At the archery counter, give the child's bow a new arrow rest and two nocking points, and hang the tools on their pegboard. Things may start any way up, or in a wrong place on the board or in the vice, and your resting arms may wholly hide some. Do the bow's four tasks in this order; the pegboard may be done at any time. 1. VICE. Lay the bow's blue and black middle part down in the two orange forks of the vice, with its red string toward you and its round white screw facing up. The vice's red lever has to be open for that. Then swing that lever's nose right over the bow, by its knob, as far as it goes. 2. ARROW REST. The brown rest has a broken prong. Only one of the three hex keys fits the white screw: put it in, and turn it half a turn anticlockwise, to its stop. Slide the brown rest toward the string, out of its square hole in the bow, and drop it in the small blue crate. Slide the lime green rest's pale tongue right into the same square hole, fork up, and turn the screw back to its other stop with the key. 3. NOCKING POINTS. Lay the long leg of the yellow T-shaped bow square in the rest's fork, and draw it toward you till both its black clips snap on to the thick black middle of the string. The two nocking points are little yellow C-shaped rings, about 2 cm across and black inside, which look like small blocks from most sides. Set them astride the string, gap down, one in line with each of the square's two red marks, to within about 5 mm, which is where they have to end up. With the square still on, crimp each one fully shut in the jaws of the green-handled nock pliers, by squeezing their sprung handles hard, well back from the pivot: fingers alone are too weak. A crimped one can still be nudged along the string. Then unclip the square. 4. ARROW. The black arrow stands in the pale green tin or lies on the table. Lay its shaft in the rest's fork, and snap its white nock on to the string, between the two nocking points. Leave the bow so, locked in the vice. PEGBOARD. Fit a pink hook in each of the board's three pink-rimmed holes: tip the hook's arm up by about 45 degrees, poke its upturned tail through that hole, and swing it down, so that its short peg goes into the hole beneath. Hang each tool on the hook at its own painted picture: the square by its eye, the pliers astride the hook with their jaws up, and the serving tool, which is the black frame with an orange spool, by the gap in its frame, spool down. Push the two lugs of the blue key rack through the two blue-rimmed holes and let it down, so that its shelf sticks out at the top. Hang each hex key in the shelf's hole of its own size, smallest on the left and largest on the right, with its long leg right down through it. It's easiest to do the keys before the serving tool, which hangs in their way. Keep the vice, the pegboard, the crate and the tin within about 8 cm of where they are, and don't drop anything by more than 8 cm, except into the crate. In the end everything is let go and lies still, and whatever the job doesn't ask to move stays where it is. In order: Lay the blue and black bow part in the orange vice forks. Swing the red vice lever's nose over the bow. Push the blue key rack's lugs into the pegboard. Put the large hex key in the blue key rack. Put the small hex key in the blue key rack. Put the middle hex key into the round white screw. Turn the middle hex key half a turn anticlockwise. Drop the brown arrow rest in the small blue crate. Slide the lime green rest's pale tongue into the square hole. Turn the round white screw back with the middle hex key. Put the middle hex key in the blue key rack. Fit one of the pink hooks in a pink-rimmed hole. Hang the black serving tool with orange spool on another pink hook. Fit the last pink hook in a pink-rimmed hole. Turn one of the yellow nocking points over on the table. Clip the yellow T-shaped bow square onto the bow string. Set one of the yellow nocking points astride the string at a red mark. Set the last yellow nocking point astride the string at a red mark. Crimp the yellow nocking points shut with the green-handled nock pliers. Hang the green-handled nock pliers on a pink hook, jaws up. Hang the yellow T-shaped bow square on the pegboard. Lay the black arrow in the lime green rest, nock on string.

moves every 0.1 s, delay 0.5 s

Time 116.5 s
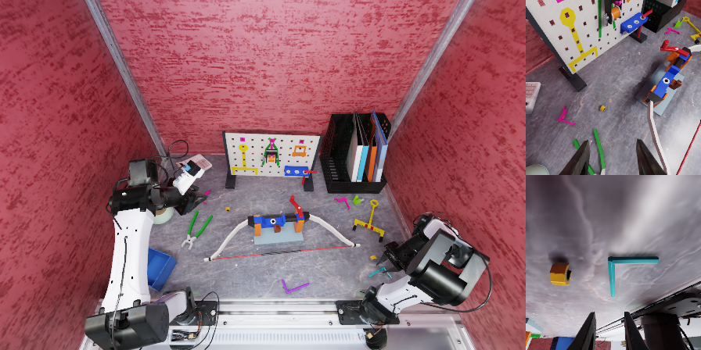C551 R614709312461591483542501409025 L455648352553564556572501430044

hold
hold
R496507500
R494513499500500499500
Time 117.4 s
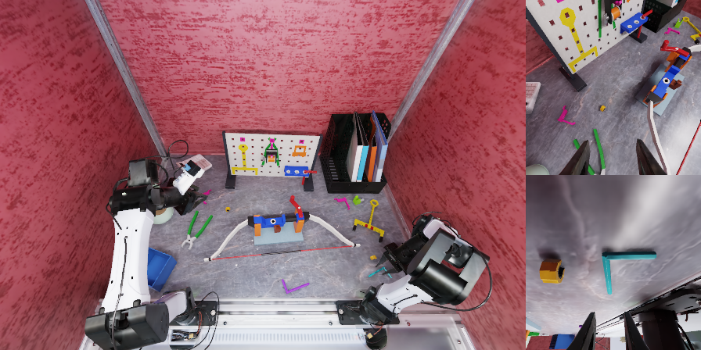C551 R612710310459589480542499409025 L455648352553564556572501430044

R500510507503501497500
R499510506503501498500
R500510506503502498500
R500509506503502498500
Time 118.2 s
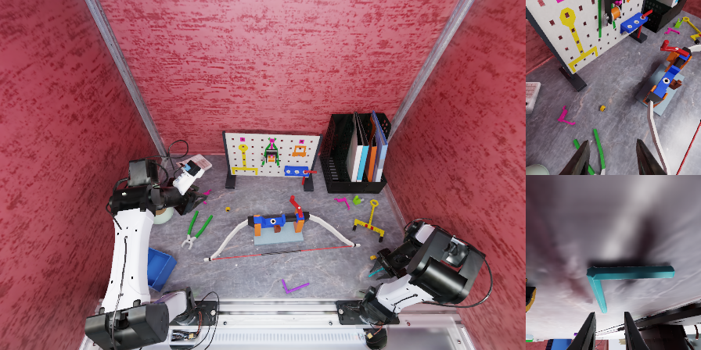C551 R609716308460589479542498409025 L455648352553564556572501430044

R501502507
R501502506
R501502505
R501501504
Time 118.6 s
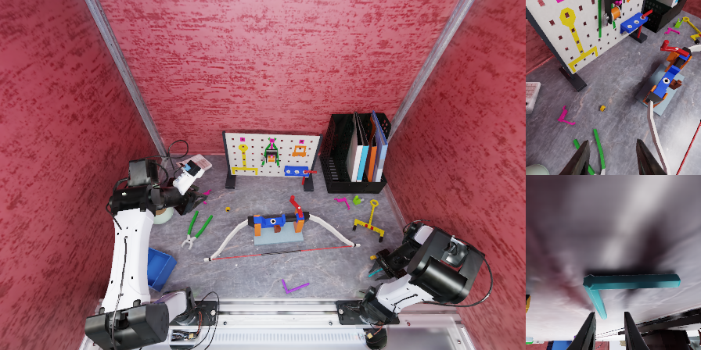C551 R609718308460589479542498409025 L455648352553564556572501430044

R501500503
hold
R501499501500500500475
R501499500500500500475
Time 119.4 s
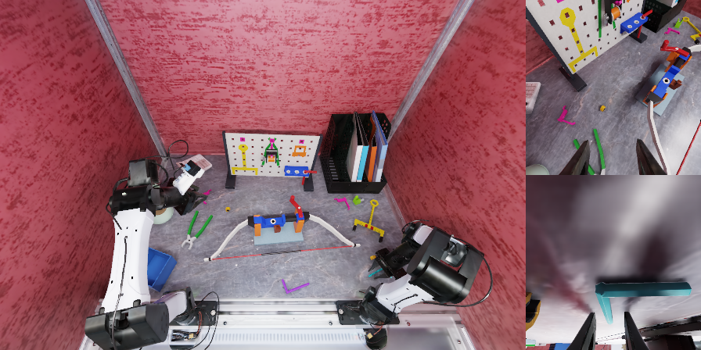C551 R609718309461590481541499409017 L455648352553564556572501430044

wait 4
R501488501 L510499499501507505500
R501477501 L520497498501513510500
R505468509507498498496 L527496497502518515500
R506464514512496498496 L527496495502519517500
R506464519517493497496 L523499492502519518500
R505466523520490498496 L521501491502519519500
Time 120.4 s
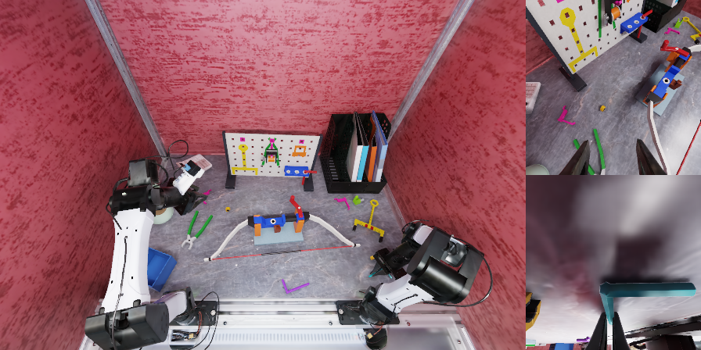C551 R609718309461590481541499409004 L455648352553564555571501430044

R503469524521487497496 L520503489503519519495
R502471525521485496496 L520503488503519519495
R501474526521483495496 L519504488504519519500
R501475528522481494496 L518503488505520519500
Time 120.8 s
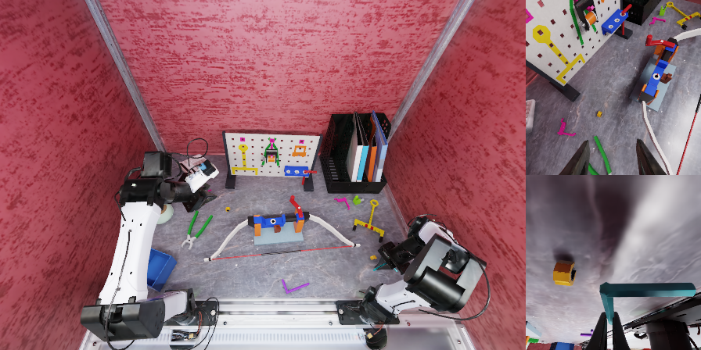C551 R612709314465593489543505410004 L464645351555569547556511418044

R499477529522479494496 L517505488505520519500
R499478530522478493496 L516505487505520518500
R498479531522478492496 L516506487506520518500
R498480532523478491496 L516507487506520518500
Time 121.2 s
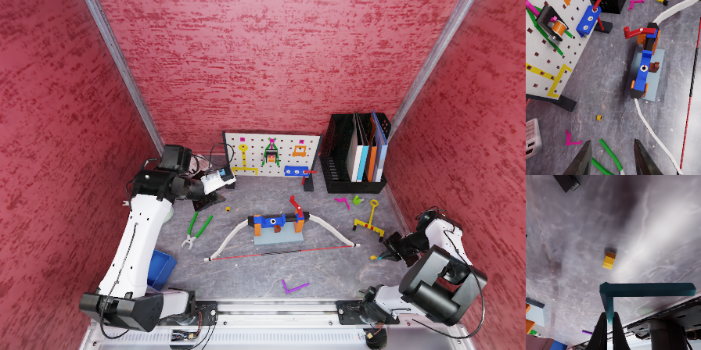C551 R614700321469595504552520417005 L473645349553576538535522409040

R497480532523477490496 L515507487506520518494
R497480533523477490496 L515508487507520518494
R496480534523477490496 L513509487507521517500
R496481535523477490496 L513510486507521517500
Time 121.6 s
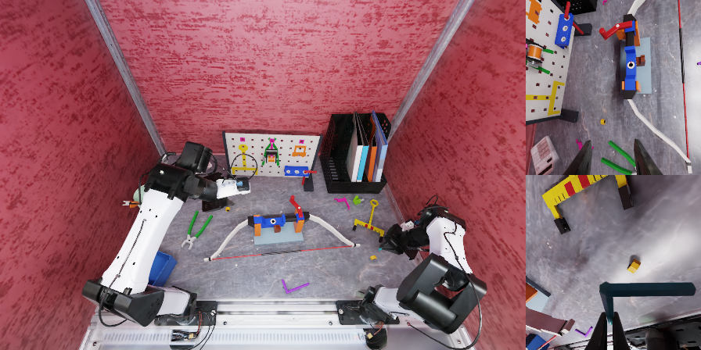C551 R613693327472595516567531433005 L481645345548582532509531405040

R494481534523476489496 L513511487508521517500
R493480535524476489496 L513512487508521517500
R491480535524476489496 L513513487508521517500
R491479535524476489496 L512515487508521517500
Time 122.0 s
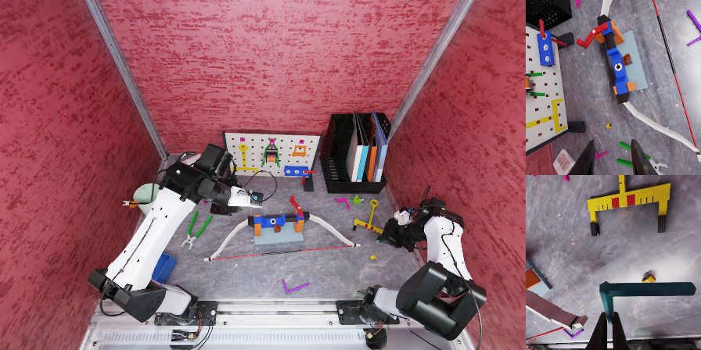C551 R610689333473593525581536454005 L489646340542587527482537409035

R489479535524476489496 L511518487508521517495
R488479535524476489496 L510520486508521517495
R486478534525476489496 L509524486508521518500
R485478534525476489496 L510525487508521517500
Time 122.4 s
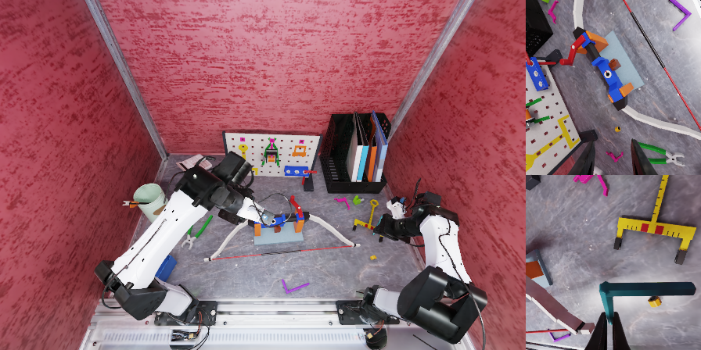C551 R607686339473590533591535478005 L495649335536590524456539419035

R484479533525476489496 L510526487509521517500
R482480532525476489496 L510527487510521516500
R481480531525476490496 L509528487510521516500
R481481528524477491496 L507528488510520515500
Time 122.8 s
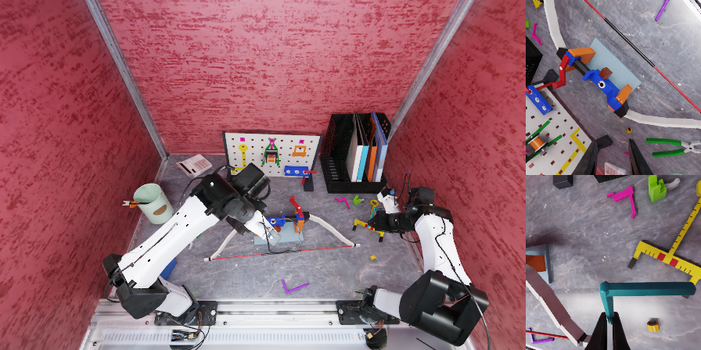C551 R603684346472587540596529504005 L500653329529593524434537435030

R485485523520482493496 L504520494508514511500
R485487521519483493496 L501511499506508508500
R484488519518484493496 L499504504504503504500
R483489518517484494496 L498503503503501504500
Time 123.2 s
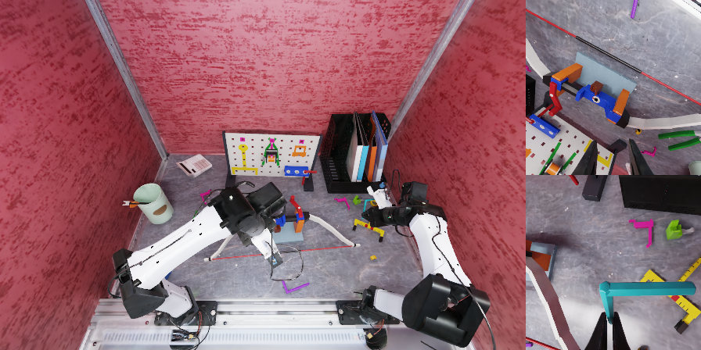C551 R598680352469582548594518530005 L504661322520595524416530455030

R488489515515488496496 L498503502502501503500
R490490514514490497496 L498504501501501503500
R490491512513490497496 L498504501501501503500
R488491512513490497496 L499504500
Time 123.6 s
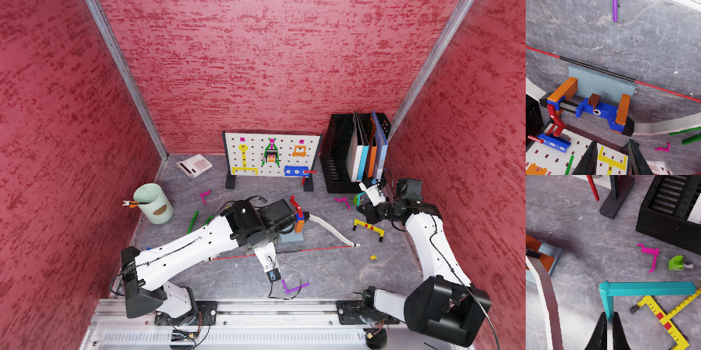C551 R593677357465577553588507547005 L506666319516595526408524469030

R488490512513490497496 L499503500
R488490512513490497496 L499502499
R488490512513490497496
R491491510511492498496
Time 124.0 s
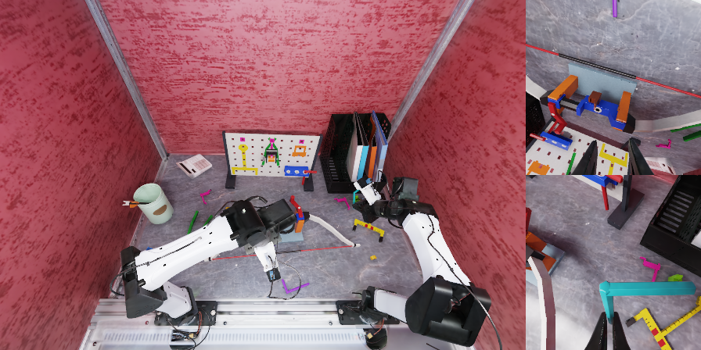C551 R590676359463574555583500556005 L506666320515595528407524470030

R494493509509495499496
R496494508508496499496
R496494507507497500496
R496494507507497500496
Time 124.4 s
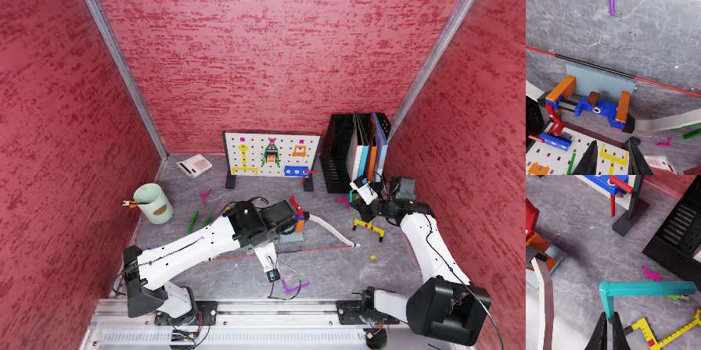C551 R587675361460572556578494562005 L506667320514595529407522471030

R496495507507497500496
R496494506506497500496
R498494505505498500496
R499495503504499500496
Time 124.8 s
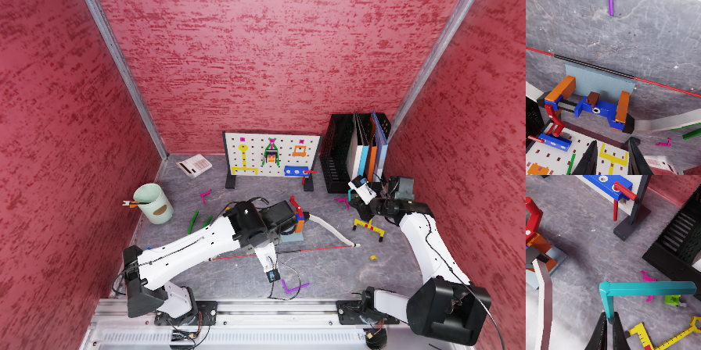C551 R586675361459571557576492564005 L506667320513595529407522471030

R500497502
hold
hold
hold
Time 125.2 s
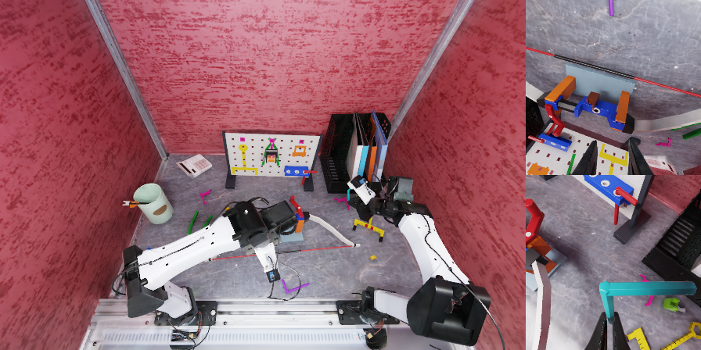C551 R585675363458569559575490566005 L506667320513595529407522471030

hold
hold
hold
hold
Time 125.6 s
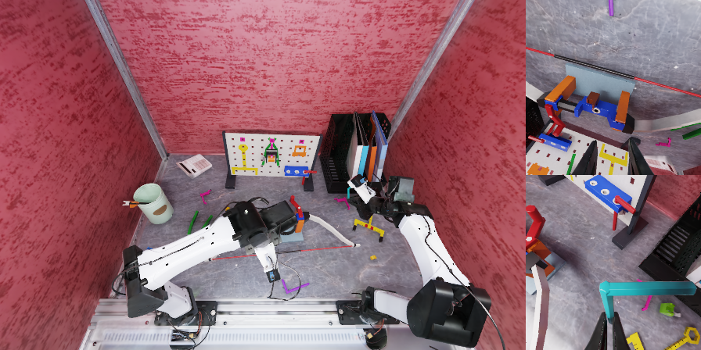C551 R585673363458567561574487566005 L506667320513595529407522471030

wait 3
R492499503504494497496
R483497506509488495496
R474494509514483493496
R471492511517481492496
R471490513519480492496
R471489513520480492496
R470489512521480492496
R469491511521480492496
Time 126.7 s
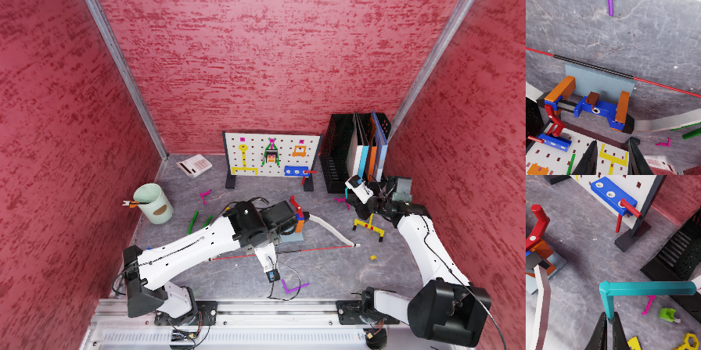C551 R582673364455566560569483570005 L506667320513595529407522471030

R469491509521480493496
R468491509521481493496
R467491507522481493496
R466491506522481493496
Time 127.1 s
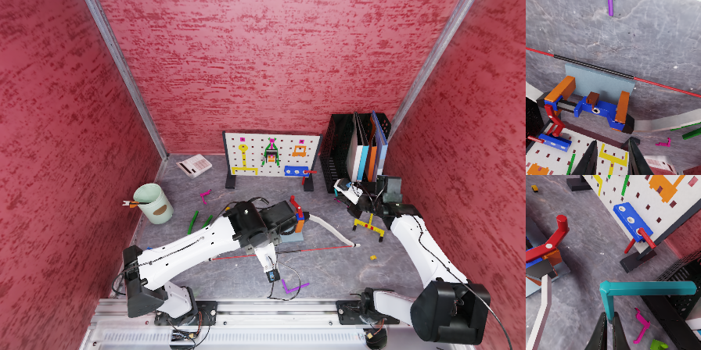C551 R573671366448560561553467578005 L506667320513595529407522471030

R467491504522481494496
R467491503523481494496
R466492501523482494496
R465493500523482495496
